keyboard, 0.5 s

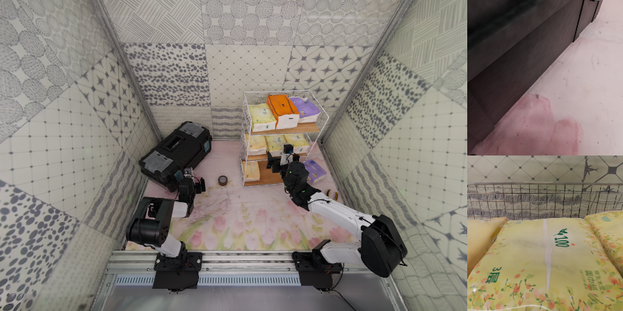R 220 614 517, -11 9 99, 99 -2 11, 93. L -215 830 496, -7 47 88, 100 -3 9, 93. Camera 892, 1 77 63, 100 -1 0

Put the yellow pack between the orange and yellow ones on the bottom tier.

R> a1 f1 w12
